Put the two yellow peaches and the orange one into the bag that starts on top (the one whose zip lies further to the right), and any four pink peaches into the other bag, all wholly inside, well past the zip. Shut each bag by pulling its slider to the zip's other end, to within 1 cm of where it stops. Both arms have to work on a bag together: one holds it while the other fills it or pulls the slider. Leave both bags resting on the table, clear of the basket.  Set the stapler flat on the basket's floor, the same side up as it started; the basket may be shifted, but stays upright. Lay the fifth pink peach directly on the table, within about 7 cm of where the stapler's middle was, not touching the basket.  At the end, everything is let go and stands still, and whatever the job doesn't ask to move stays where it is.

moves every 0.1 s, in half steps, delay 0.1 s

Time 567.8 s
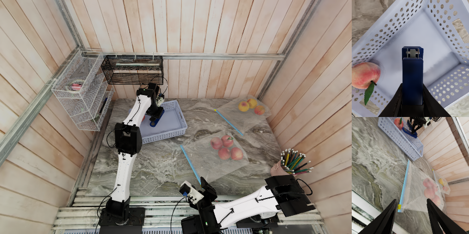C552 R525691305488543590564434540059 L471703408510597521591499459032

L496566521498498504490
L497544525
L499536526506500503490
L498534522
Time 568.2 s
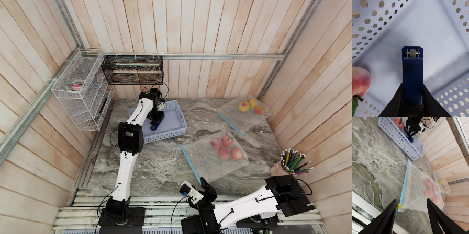C552 R526691305489543590564434540059 L471711408509598518591499459032

L496534517502500504490
L496530515
L495526513
L495528511504500504490
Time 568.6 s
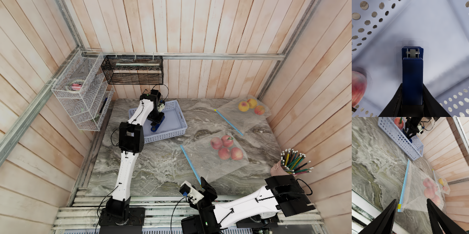C552 R526691305489543590563434540059 L471715408509598516591498459032

L495526509
L495514513506500503490
L498508516506500501490
L496502515506500501490
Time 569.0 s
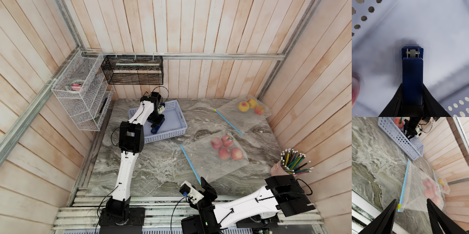C552 R526691305489543590563434540059 L471719408509599515591498459032

L496502515506500503490
L496502515506500503490
L496502515506500501490
L497502512
L497502510
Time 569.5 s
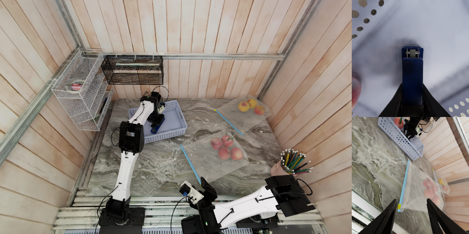C552 R526691305489543590563434540059 L471718409508598516591499459032

L497504506
L496504500
L498504498
L498504496
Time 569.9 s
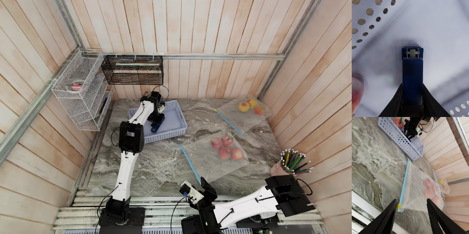C552 R526691305489543590563434540059 L471719410508598518591500459032

hold
hold
hold
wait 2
L500498500500500500524
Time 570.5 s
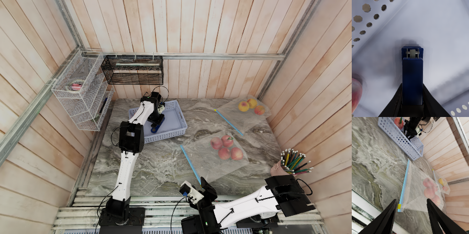C552 R526691305489543590563434540059 L471719409508598517591500459032

L500500500500500500524
L500500498500500500516
hold
hold
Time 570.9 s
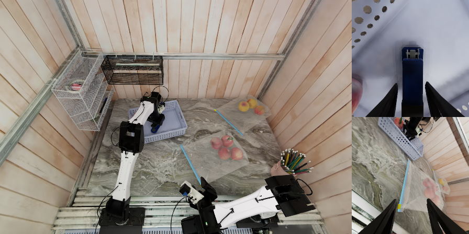C552 R526691305489543590563434540059 L471720409508598517591500459054

L500494498
L495448492498500504500
L490402487499498506500
L475386509513494511506
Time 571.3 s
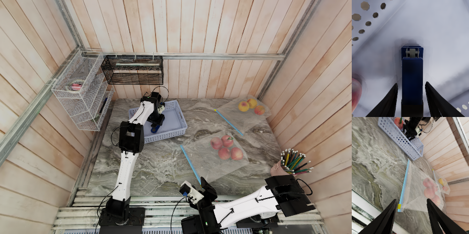C552 R526691305489543590563434540059 L471714409508598518591500459054

L458410525522490518506
L438456517523484526510
L428464520529480529507
L416454525540478530511
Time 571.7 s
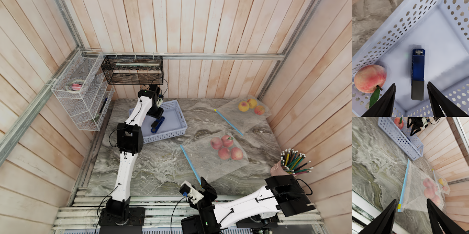C552 R526691305489543590563434540059 L465705410497597526592513462066

L418436543548476529508
L431434548547478523505
L442444543540482520509
L449460528532484519509
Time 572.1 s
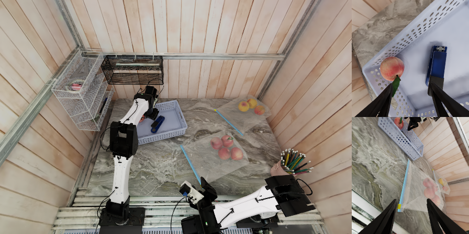C552 R526691305489543590563434540059 L455700413483590541592530473077

L452468519526484515505
L456466517524486513500
L462464518523488511500
L470464515519490508500
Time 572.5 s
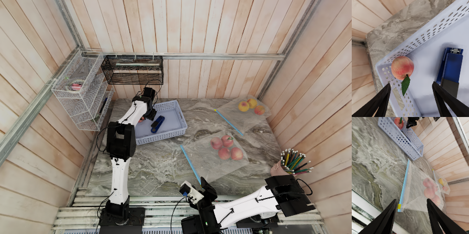C552 R526691305489543590563434540059 L450699413475585546590538479082

L477470511515492506500
L480476504511494505500
L479482496508494503500
L479484494506494503500
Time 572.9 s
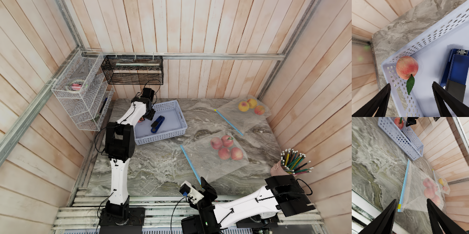C552 R526691305489543590563434540059 L449699413472584547590540481082

L482480500506494503500
L485476506508496503500
L487476508508496501500
L489476507508496501500
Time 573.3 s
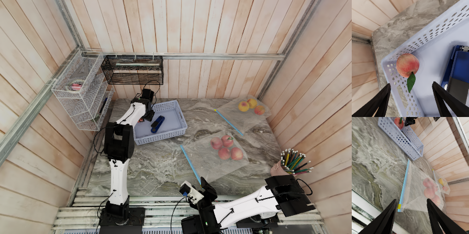C552 R526691305489543590563434540059 L447699412471584546590541482082

L489476507508496501500
L489476507508496501500
L491478507508496501500
L493484507506498501500
L496494504
hold
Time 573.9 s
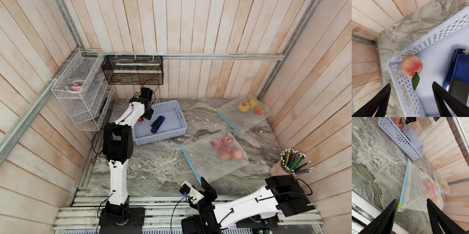C552 R526691305489543590563434540059 L446696413470582549590542485082

L500504500
L502506498
L502506498
L502506498
hold
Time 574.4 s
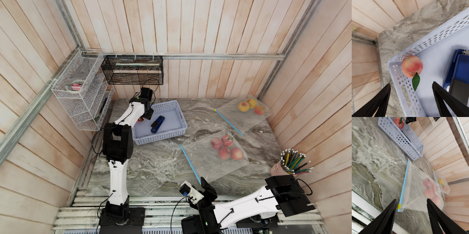C552 R526691305489543590563434540059 L446696413470582549589542485082

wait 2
L490530503487498506508
L479558506473496511508
L479560506471496511505
L475582509471498507500
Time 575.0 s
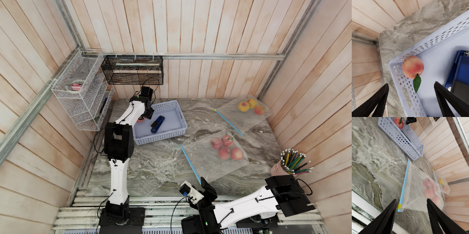C552 R526691305489543590563434540059 L445697416468582547589543485089

L474588501470500505500
L481572508478500502500
L483566510482502500500
L489560505482502500500
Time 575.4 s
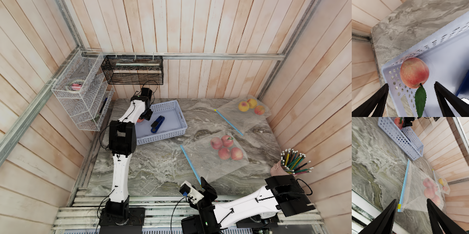C552 R526691305489543590563434540059 L441706417465585539588544483089

L491556505484502500500
L494554503484502498500
L494552501486502498500
L496548500486502498500
